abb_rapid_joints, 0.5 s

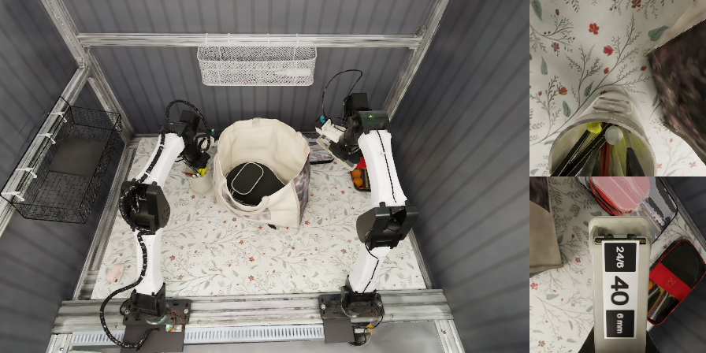R joints 2 108 124 -81 -1 -45, 422 -284 273, 40 3 -91, 67 -68 28, 23. L joints -11 129 126 -72 5 31, 484 192 135, 23 -13 -96, -68 -73 -6, 18. Camera -161 -16 970, 57 -3 -82, -3 -100 1
T_ROB_R: MoveAbsJ [2.1,108.1,123.6,-81.2,-0.6,-44.7], vmax, fine, tool0;
T_ROB_R: g_MoveTo 23.5;
T_ROB_L: MoveAbsJ [-11.2,129.1,126.4,-72.2,4.7,31.3], vmax, fine, tool0;
T_ROB_L: g_MoveTo 18.5;

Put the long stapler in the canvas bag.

T_ROB_R: MoveAbsJ [6.9,105.4,133.3,-78.3,-4.1,-58.9], vmax, fine, tool0;
T_ROB_R: g_MoveTo 0.0;
T_ROB_L: MoveAbsJ [-11.2,129.3,126.4,-72.2,4.7,31.3], vmax, fine, tool0;
T_ROB_L: g_MoveTo 17.2;
